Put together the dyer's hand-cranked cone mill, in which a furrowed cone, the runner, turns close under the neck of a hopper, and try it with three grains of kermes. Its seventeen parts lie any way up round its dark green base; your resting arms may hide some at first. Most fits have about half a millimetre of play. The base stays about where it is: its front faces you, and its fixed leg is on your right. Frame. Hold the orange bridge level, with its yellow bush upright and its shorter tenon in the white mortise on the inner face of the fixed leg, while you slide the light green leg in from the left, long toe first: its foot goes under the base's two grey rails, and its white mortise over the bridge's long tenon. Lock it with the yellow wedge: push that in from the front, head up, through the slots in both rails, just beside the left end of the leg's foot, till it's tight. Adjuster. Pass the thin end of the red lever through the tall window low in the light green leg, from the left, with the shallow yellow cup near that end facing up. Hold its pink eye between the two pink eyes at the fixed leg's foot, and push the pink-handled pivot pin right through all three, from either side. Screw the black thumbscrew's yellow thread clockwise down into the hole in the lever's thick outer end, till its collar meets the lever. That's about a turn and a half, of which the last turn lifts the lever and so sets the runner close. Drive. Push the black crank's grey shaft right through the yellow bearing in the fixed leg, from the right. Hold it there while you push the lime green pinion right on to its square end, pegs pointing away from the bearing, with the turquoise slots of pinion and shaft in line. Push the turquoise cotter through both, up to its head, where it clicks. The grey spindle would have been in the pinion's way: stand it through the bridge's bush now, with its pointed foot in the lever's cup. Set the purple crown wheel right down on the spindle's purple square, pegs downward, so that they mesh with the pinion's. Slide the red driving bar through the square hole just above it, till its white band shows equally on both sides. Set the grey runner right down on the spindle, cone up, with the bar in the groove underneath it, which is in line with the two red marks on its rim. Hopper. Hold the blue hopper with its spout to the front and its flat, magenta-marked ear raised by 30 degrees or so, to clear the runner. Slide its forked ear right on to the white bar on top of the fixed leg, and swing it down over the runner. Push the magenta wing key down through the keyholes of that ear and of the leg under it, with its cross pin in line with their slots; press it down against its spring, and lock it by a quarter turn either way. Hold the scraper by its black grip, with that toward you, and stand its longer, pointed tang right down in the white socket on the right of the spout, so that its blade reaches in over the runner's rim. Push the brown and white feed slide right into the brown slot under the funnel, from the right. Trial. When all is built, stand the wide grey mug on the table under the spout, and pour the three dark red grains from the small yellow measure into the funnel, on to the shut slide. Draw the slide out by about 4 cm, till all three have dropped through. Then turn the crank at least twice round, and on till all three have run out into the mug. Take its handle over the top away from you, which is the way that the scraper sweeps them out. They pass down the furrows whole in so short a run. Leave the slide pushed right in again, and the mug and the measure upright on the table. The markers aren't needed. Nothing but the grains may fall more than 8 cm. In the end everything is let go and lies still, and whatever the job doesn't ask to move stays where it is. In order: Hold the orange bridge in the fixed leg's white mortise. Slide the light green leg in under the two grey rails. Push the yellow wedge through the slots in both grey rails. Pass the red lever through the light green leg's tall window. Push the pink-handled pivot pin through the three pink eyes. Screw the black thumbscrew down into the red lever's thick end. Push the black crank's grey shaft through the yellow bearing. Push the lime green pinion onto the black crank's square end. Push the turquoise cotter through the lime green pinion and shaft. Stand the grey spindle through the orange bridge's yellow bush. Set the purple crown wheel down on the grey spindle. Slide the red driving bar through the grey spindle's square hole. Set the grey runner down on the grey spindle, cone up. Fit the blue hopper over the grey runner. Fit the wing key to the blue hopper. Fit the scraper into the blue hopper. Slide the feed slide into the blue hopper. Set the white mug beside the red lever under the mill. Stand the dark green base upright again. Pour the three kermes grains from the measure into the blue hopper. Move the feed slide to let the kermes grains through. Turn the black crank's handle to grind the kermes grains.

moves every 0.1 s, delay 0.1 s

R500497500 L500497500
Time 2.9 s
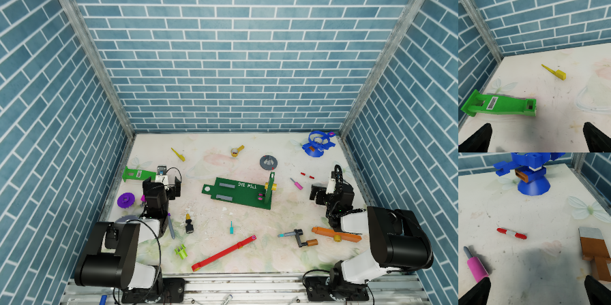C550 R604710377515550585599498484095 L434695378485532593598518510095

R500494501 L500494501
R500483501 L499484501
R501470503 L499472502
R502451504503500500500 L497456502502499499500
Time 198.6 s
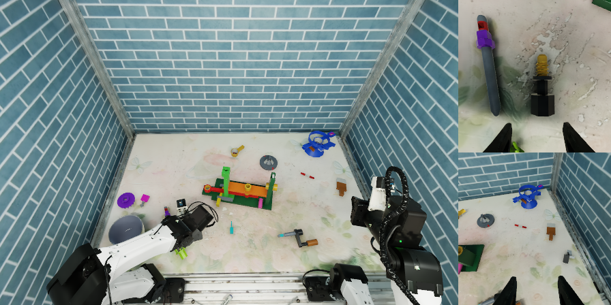C550 R600653332519551584598497480042 L461715330488590542597501526053

L505518514500501496500
L507515513500502496500
L507510509501502496500
L507507506500502497500
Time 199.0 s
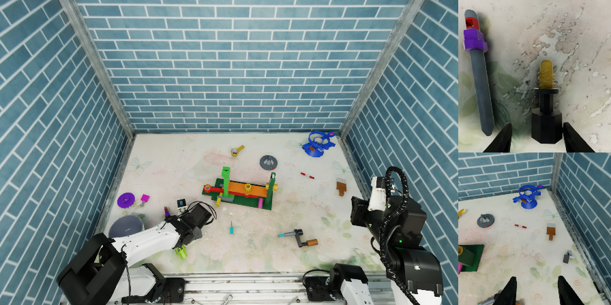C550 R600653332519551584598497480042 L460721333488590541597501526053

L506504504500501497500
L505503503
L504503502
L503503501
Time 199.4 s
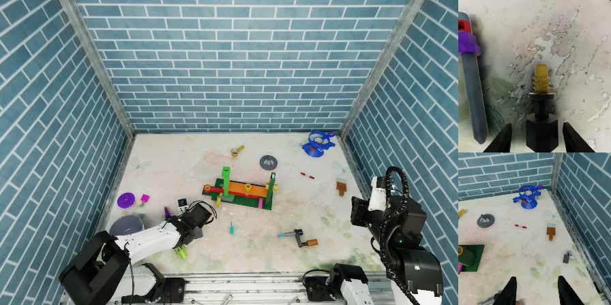C550 R600653332519551584598497480042 L461721335489590543597499525053

L503503500
L503502500
L502501500
hold
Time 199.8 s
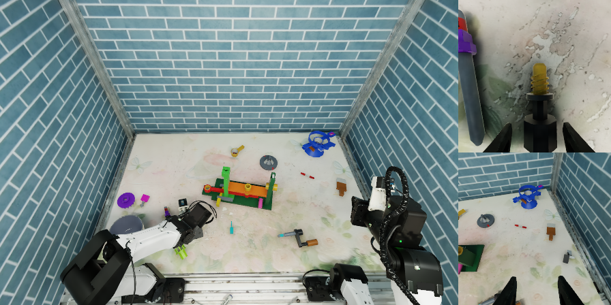C550 R600653332519551584598497480042 L462722335490590542597499525053

hold
hold
L500500500500500500462
L500500500500500500462
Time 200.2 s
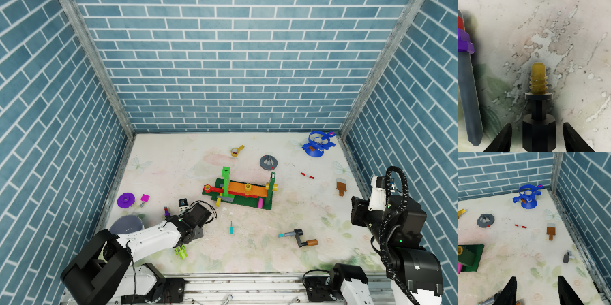C550 R600653332519551584598497480042 L462722335491591541597498525045

L500500500500500500479
L500500500500500500487
L500500500500500500487
L500500500500500500487
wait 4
L501493502
L502487503501500499490
L503476503501499498490
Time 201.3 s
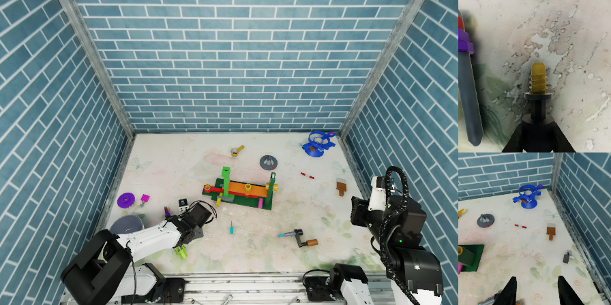C550 R600653332519551584598497480042 L462722334491591541597498525029

L504466504501498497490
L506457501495495494490
L505455496488493492490
L506453488478488487490
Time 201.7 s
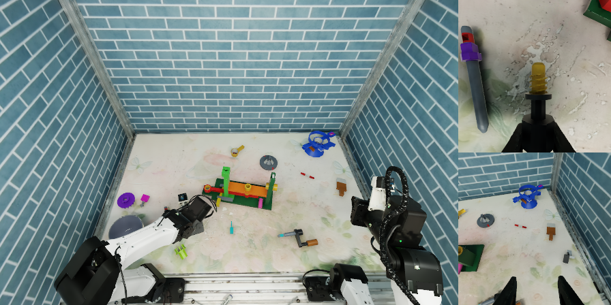C550 R600653332519551584598497480042 L464713337494591540596495527029

L507452480471485483490
L513456479466482478490
L520462480462481475490
L527472491461479473490
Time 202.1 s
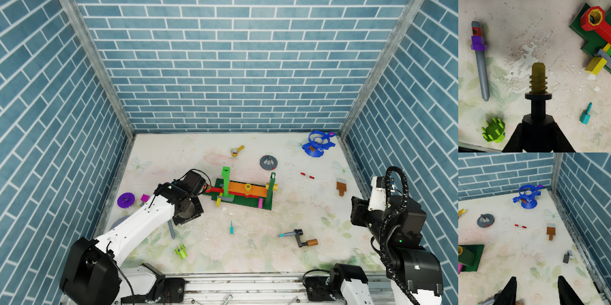C550 R600653332519551584598497480042 L466698339504597524591486540030

L533478503462478471490
L535483517464476470490
L534485525466475469490
L529486530469476469490
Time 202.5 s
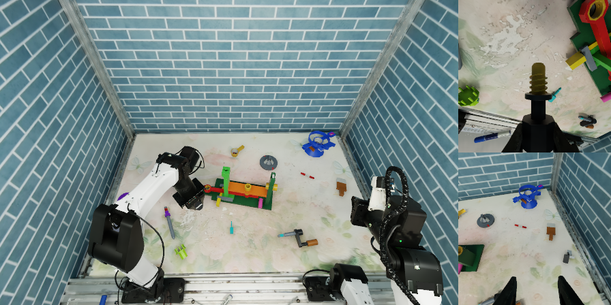C550 R600653332519551584598497480042 L474691347530595492572482567030

L526486532471476470490
L521485531474477472490
L518485530475478473490
L513486530476479473490
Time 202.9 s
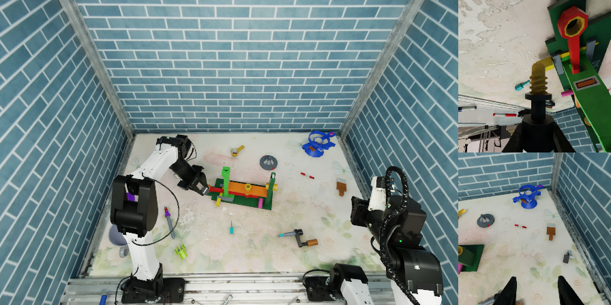C550 R600653332519551584598497480042 L478692362556581482550484585030

L509487532476479473490
L506490530478481474490
L504492528480482476490
L505493517483486480490
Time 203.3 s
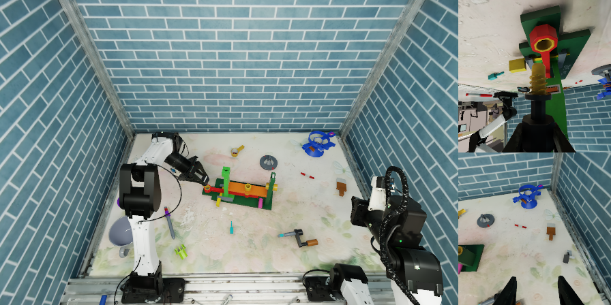C550 R600653332519551584598497480042 L477694376575564483530490595030

L506494510486489483490
L508492502488493487490
L509491499491495490490
L508489498492496492490
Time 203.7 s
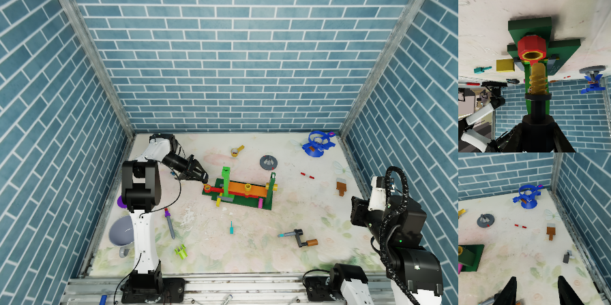C550 R600653332519551584598497480042 L477697380582555485522495597030

L507488497493496493490
L507489497493497494490
L507489497493497494490
L507489497493497494490
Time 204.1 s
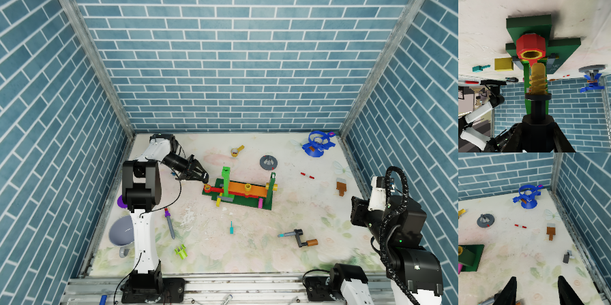C550 R600653332519551584598497480042 L477697381583554485521495598030

L507489497493497494490
L506490497494497495490
L504493497495498496490
L503496497497499498490
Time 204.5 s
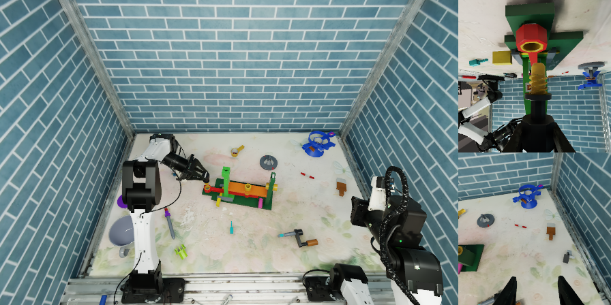C550 R600653332519551584598497480042 L478695381585550485519498598030

L502498498
hold
hold
hold
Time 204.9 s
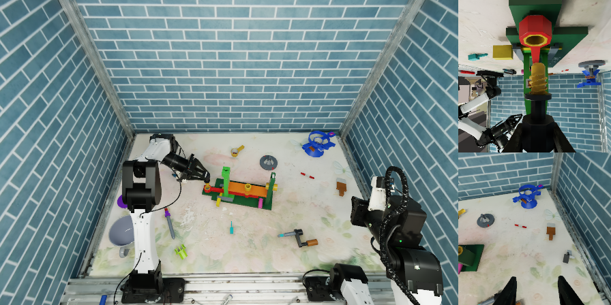C550 R600653332519551584598497480042 L478694380586548484518500598030

hold
L499502500
L499503500500500500490
L499507499
L499509499499500499490
L500511499
L500514499
L500515498500501498490
L499514499
L499512500
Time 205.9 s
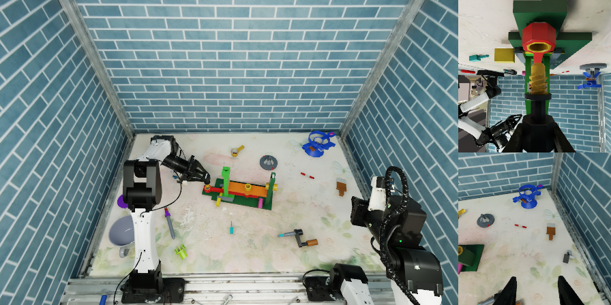C550 R600653332519551584598497480042 L479696380586548483518502598030

L499510500
L499508500
L499507500
L499506500
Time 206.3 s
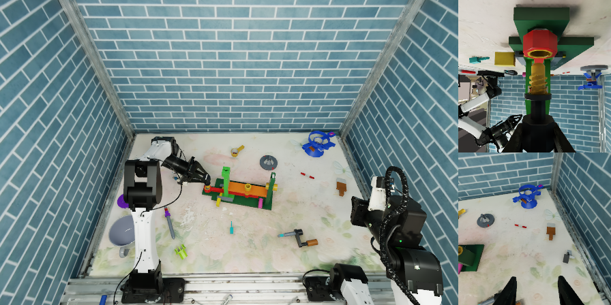C550 R600653332519551584598497480042 L479698380587547483518503598030

L499506500
L499506500
L499505501
L499503501
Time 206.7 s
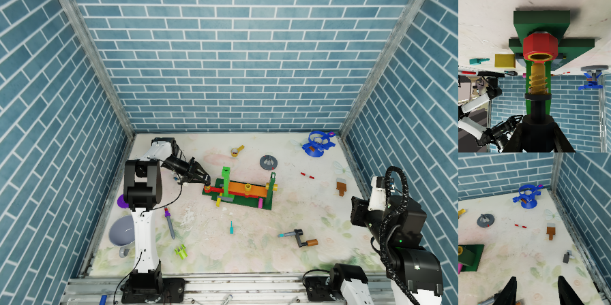C550 R600653332519551584598497480042 L479699379587547483518502598029

hold
hold
hold
hold
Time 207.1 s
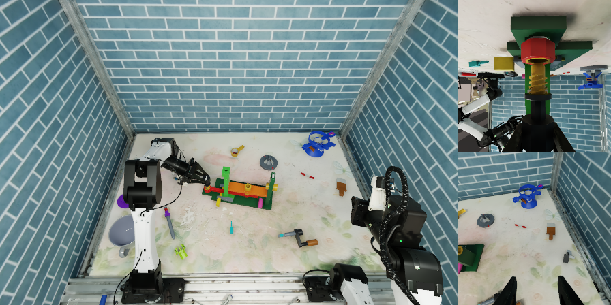C550 R600653332519551584598497480042 L478699380587547483519500598029

L499501500499499500490
L499503500
L498505500
L499507500
L499509501
L500510500
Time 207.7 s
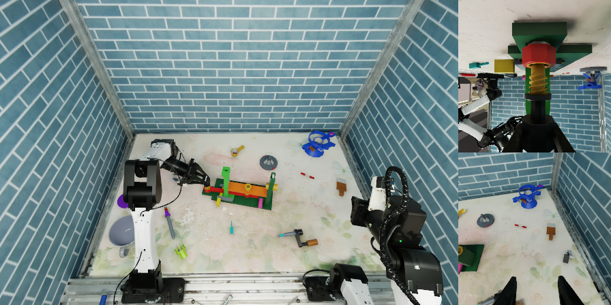C550 R600653332519551584598497480042 L478701379587546484518501598029

L500509501
L500508501
L500509501
L500508500
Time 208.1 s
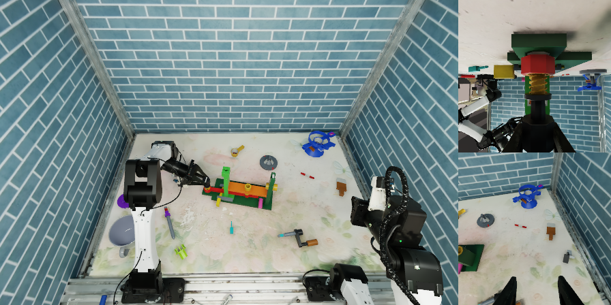C550 R600653332519551584598497480042 L478703380587546484518500598029

L500510500
L501513500
L501513500
L501513500
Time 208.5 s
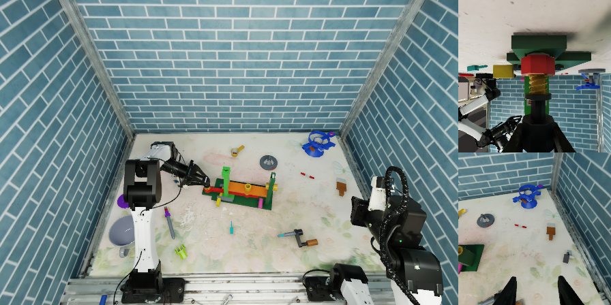C550 R600653332519551584598497480042 L478703380588545485517501599029

L500508499
L500505499500501503490
L500505499500501503490
L500505499500501503490
L499505499500501503490
L499505500
L499505500
L500500500500500500490
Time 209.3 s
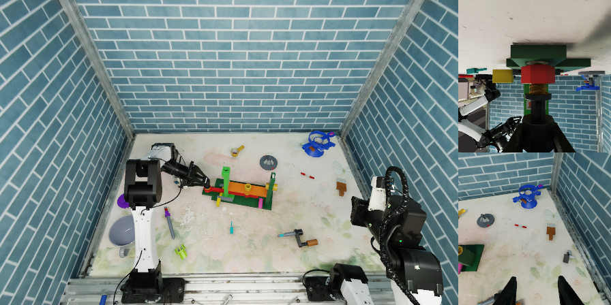C550 R600653332519551584598497480042 L478705380588544485516501599029

hold
hold
hold
L500500500500500500527
L500500500500500500527
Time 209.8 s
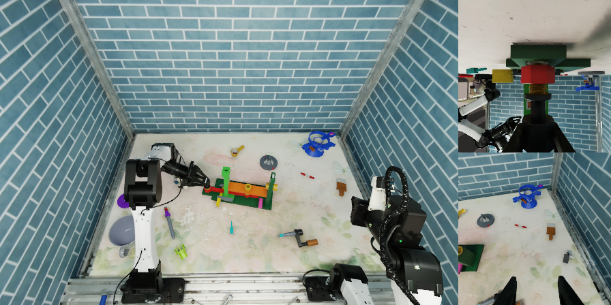C550 R600653332519551584598497480042 L478705380588544485516501599032

L500499500500500500520
L500498499
L501497499
L501497499
L501497499
L501498499
L501498499
L501498499
L501498499
L501498499
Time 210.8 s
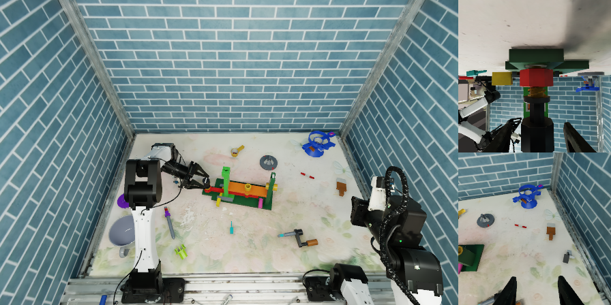C550 R600653332519551584598497480042 L477705380588545485517500599055

L501498499
L500498500
hold
hold
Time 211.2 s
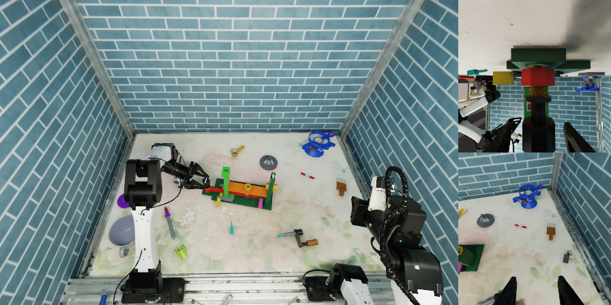C550 R600653332519551584598497480042 L477705380588545485517501599055

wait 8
L499496501
L498493501
L497483501500501501500
L496473499501501502500
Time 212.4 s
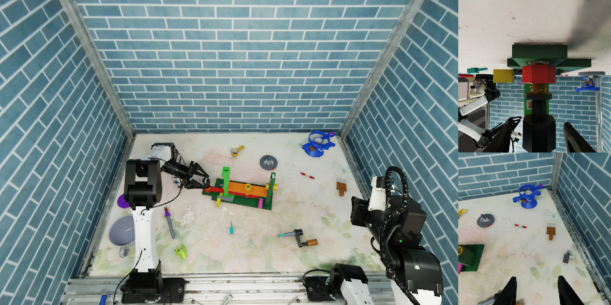C550 R600653332519551584598497480042 L478704380588545484516502599055

L500460490502504509500
L505451479502507517500
L507441468505508529500
L510436460508509538500
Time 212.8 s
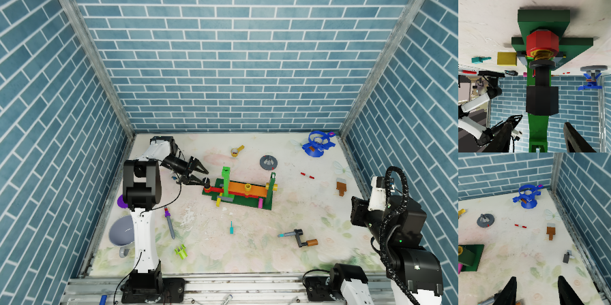C550 R600653332519551584598497480042 L478694378584550482519502598055

L503457464507504545495
L492481475507498549495
L481519500506490552500
L475545521507485554500
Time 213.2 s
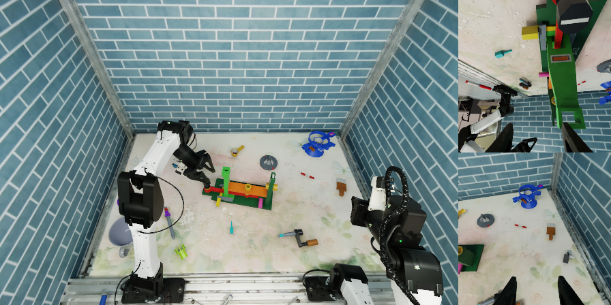C550 R600653332519551584598497480042 L485678368564575482528500596051

L474552538511483551500
L476554548515483547500
L478543545515485537500
L481528539515488529500
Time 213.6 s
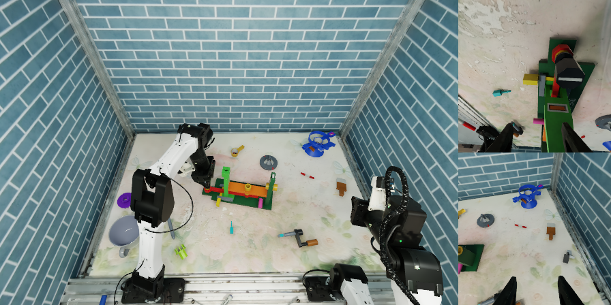C550 R600653332519551584598497480042 L482693372521597489516508598051

L484511530514491519500
L488503524512494512500
L491501517509497508500
L493501514507498506500
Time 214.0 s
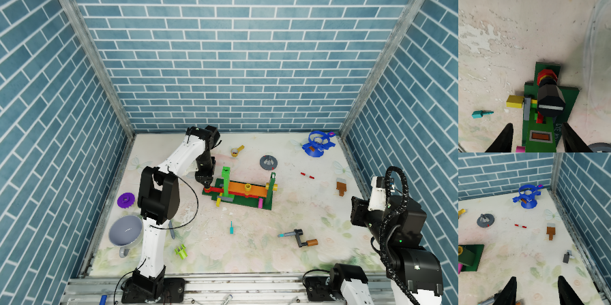C550 R600653332519551584598497480042 L480698377506600496507504600051

L494500513507499505500
L495500513507499505500
L496500511506500504500
L497500507504500503500
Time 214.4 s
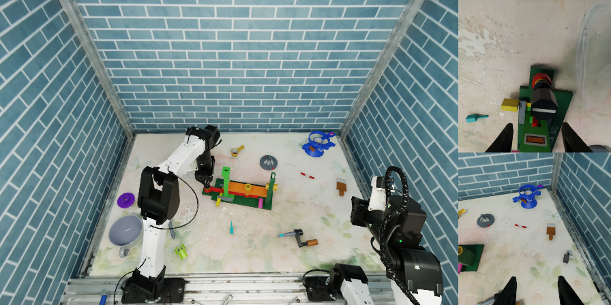C550 R600653332519551584598497480042 L479698379503600499506500600051

L498500504
hold
hold
hold
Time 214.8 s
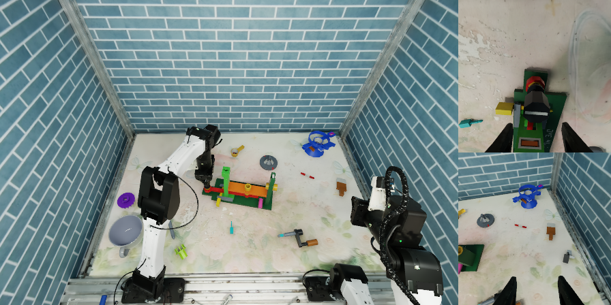C550 R600653332519551584598497480042 L478698381501600503506497600051

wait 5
L500501499
L500502499
L500507499
L499511499
L498517499499499500500
L498519499
L498518500
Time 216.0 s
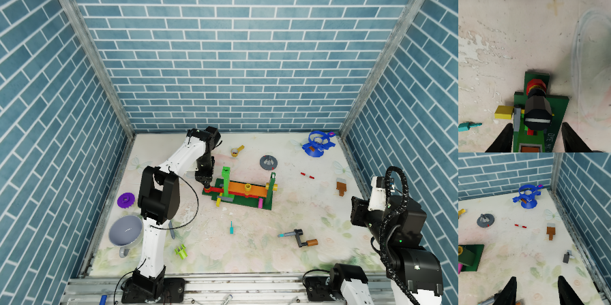C550 R600653332519551584598497480042 L478701380500600502506498600051

L498517501
L499513502
L499510502
L498507501
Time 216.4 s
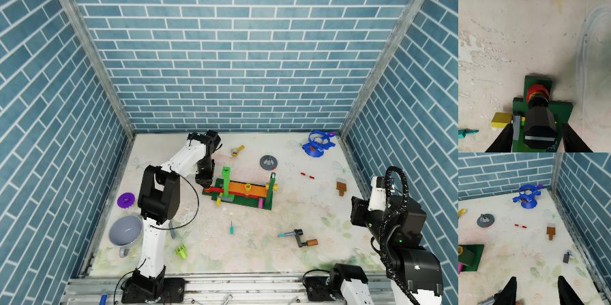C550 R600653332519551584598497480042 L478705380501600502506498600051

L498506500
L498505499
L498504499
L497504499
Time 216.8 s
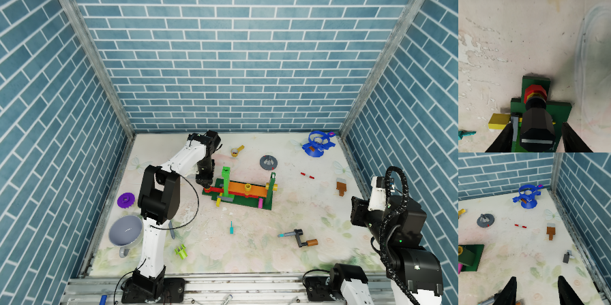C550 R600653332519551584598497480042 L478706381501600503506497600051

L498503499
L499503499
L500502499
hold
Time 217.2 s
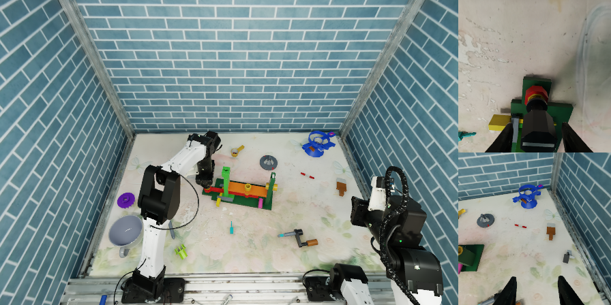C550 R600653332519551584598497480042 L478707380501600503506497600051

hold
hold
L500501500499500499495
L500500500499500499495
L500500500499500500491
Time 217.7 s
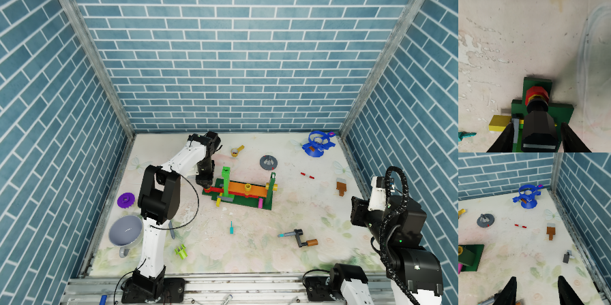C550 R600653332519551584598497480042 L478707380501600502506498600048

L500500500499500500491
L499500500500500500491
L499498500500500500491
L499497500500500500491
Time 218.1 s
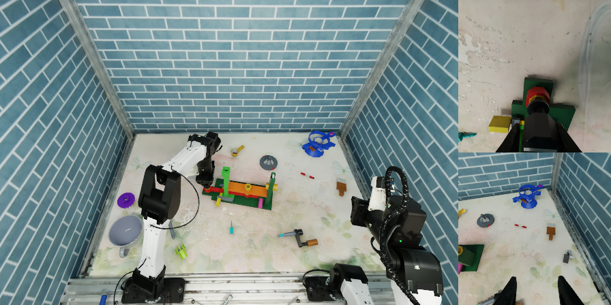C550 R600653332519551584598497480042 L478708380501600501506499600037

L499497500500500500491
L499498500500500500491
L500497501500500500495
L500498501500500500495
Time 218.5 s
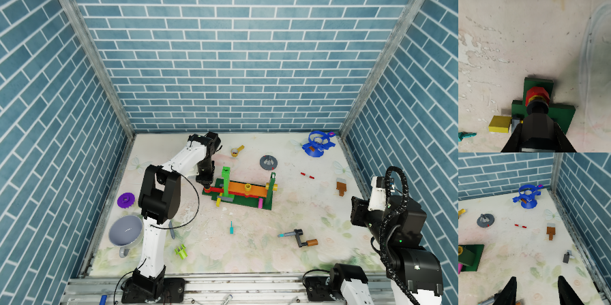C550 R600653332519551584598497480042 L478708380501600501506499600031

L500498501500508500495
L500500500500515500506
L500500500500533500500
L500500500500549501500
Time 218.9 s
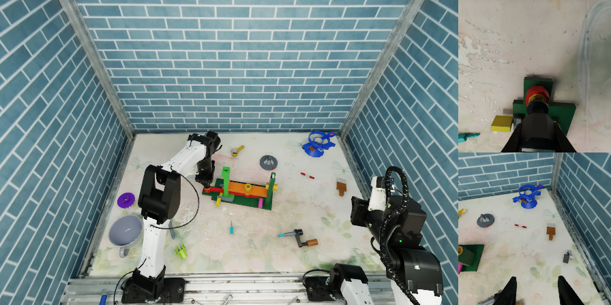C550 R600653332519551584598497480042 L478707380501600501513499599031

L500501500500562501500
L501501501500569501500
L501501501500573501500
L501501501500574501500
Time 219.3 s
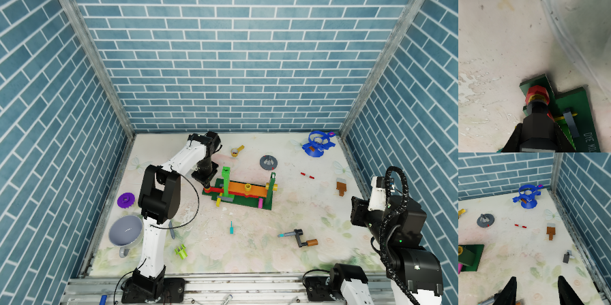C550 R600653332519551584598497480042 L478707379502600500562499578031

L501501501500575500500
L502501500500576500500
L502501500501577500500
L502502500501577500500
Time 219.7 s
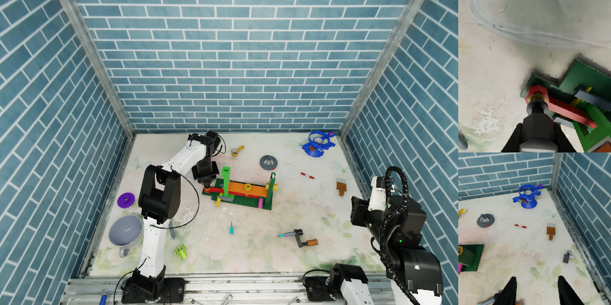C550 R600653332519551584598497480042 L478707378501600499598499520031

L501502500501576501500
L502502500501575500500
L502502500501562500500
L502502500501549500500
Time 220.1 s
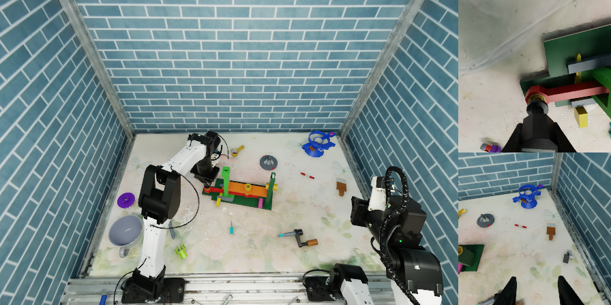C550 R600653332519551584598497480042 L477707378501600498592498460031

L502502500501532500500
L502502500501520500500
L502502500501511500500
L502502501501507500500
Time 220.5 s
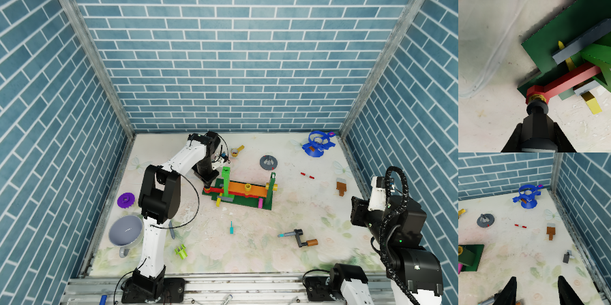C550 R600653332519551584598497480042 L476707378500600498570498429031

L502502501501504500500
L502502500501503500500
L502502500
L501502501
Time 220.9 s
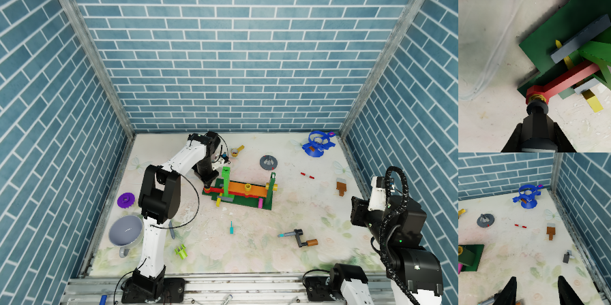C550 R600653332519551584598497480042 L476707378500600498567498426031

hold
hold
hold
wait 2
L500500501501500500514
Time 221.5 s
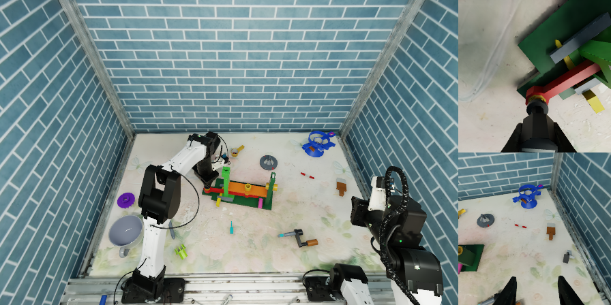C550 R600653332519551584598497480042 L476707378500600498567498426031

L500500501501500500514
L500499501500500500510
L500497501
L500497501
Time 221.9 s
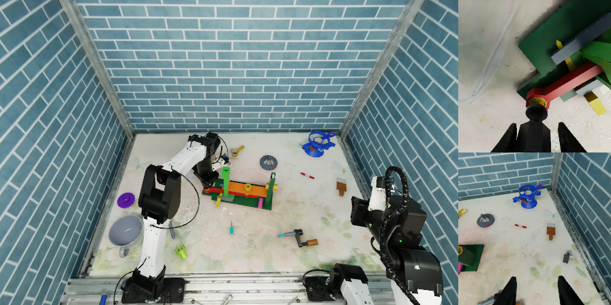C550 R600653332519551584598497480042 L476708378500600498567498426043

L500497501
L500497501500491500500
L500496500500481500500
L500497500500460500500
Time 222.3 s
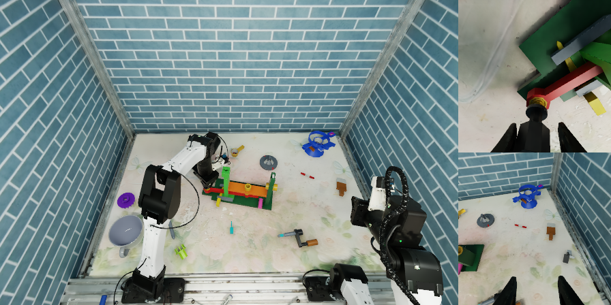C550 R600653332519551584598497480042 L477708378500600498569499427044

L499497500500441500500
L499497500500427500500
L499497500500419500500
L499497500500415500500
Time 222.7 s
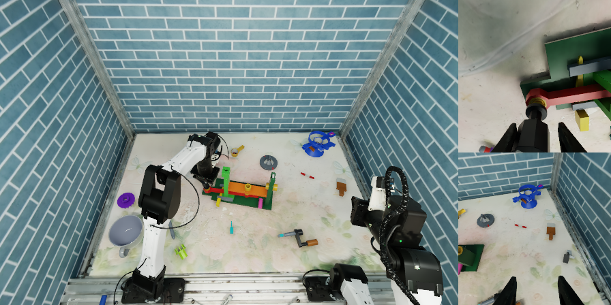C550 R600653332519551584598497480042 L477708379501600499595499470044

L499497500500413499500
L499498499500412499500
L499498499499412499500
L499498499499413499500
